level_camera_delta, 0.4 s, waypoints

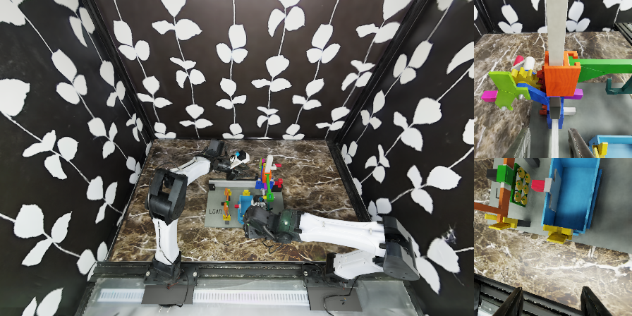R 65 753 266, -33 88 33, 94 30 15, 51. L 52 722 509, 91 41 0, 0 0 -100, 34. Camera 883, 1 77 63, 100 -1 0

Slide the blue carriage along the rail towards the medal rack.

R500500500500500500501 L506514498501502500501
